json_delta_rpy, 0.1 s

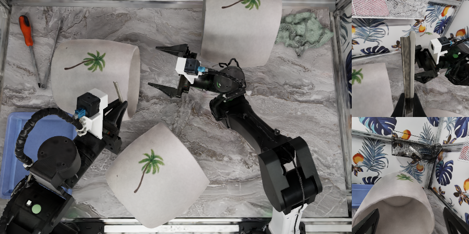R 447 40 226, 20 97 14, 97 -21 15, 88. L 328 112 310, 80 -50 -32, -47 -87 16, 11. Camera 199 5 902, 17 -2 -98, 0 -100 2

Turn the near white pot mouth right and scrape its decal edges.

{"right": {"position": {"x": -4.0, "y": -2.4, "z": 0.9}, "rotation": {"roll": -0.2, "pitch": 4.0, "yaw": 0.3}}, "left": {"position": {"x": -8.8, "y": -3.8, "z": -0.1}, "rotation": {"roll": 0.0, "pitch": -0.8, "yaw": -1.0}, "grip": 0.00}}
